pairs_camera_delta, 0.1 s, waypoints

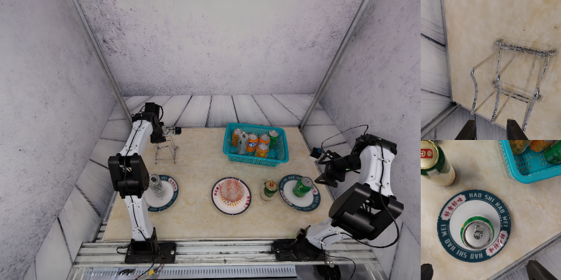R 466 135 754, -33 39 86, 49 -71 51, 88. L -257 -15 942, 1 27 96, 11 96 -27, 28. Camera 875, -1 -67 -75

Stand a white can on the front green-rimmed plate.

R: position x=-1 y=+0 z=-1 rotation rx=-0.1 ry=-0.1 rz=+0.2 grip=+1 | L: position x=-5 y=-3 z=+4 rotation rx=+0.0 ry=-2.5 rz=+0.1 grip=-1
